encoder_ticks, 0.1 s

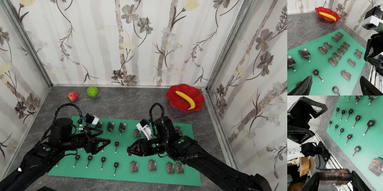R joints 36 73 48 -19 -42 32, 198 -13 192, 1 85 -53, 40 -49 -78, 51. L joints -15 55 32 -9 40 -2, 251 123 197, 44 -79 -42, -72 -59 37, 83. Camera -99 -41 874, 67 -1 -74, 3 -100 4
2462,2883,2594,1828,1569,2409,51,1878,2679,2414,1949,2507,2021,83

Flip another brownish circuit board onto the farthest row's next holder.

2441,2893,2578,2039,1451,2603,40,1845,2623,2351,2123,2579,2015,83
